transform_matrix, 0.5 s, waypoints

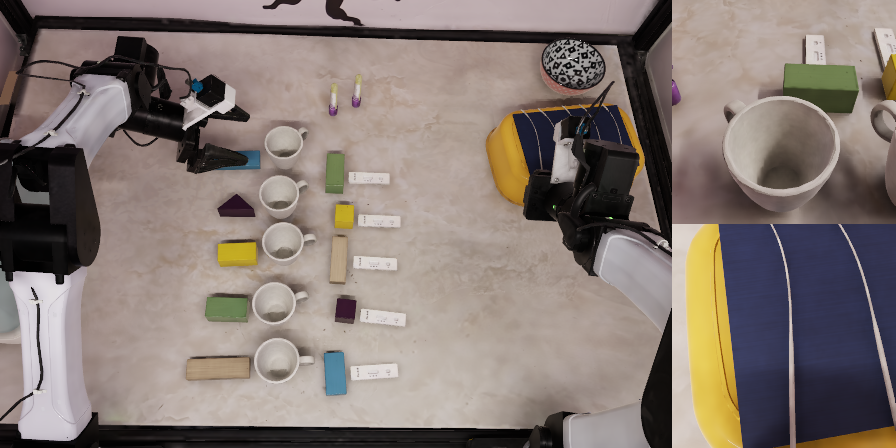R 398 -350 79, 70 -4 -72, -6 -100 0, 23. L 480 120 77, -1 -90 -43, -100 1 0, 71. Camera -5 3 852, 40 -4 -92, -2 -100 3
right matrix: 0.715 -0.061 0.697 0.398 -0.046 -0.998 -0.040 -0.350 0.698 -0.004 -0.716 0.079; gripper: 0.023
left matrix: -0.001 -1.000 -0.006 0.480 -0.429 0.006 -0.903 0.120 0.903 0.002 -0.429 0.077; gripper: 0.071

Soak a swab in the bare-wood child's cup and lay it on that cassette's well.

right matrix: 0.714 -0.063 0.697 0.398 -0.047 -0.998 -0.041 -0.353 0.698 -0.003 -0.716 0.076; gripper: 0.019
left matrix: -0.001 -1.000 -0.010 0.480 -0.424 0.009 -0.906 0.120 0.906 0.004 -0.424 0.078
